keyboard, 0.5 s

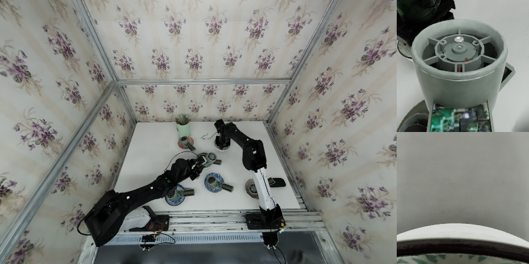R 177 871 605, 3 99 15, 99 -1 -14, 31. L 20 729 383, 69 39 62, 55 27 -79, 36. Camera 896, 0 76 65, 100 -1 0

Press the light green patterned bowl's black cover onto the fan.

R> a2 r65 s4 i1 q1 j1 x31 L> f1 s2 k2 l1 x36
